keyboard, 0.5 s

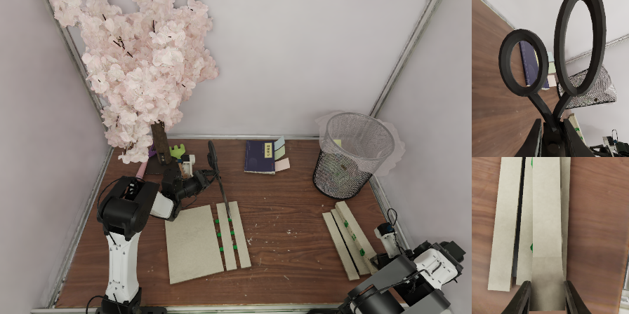R 464 824 308, -12 87 48, 97 1 24, 32. L -59 789 611, 78 12 62, 35 -90 -25, 22. Camera 888, 2 75 66, 100 -2 0

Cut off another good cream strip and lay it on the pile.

R> a2 s1 z15 L> s1 x22
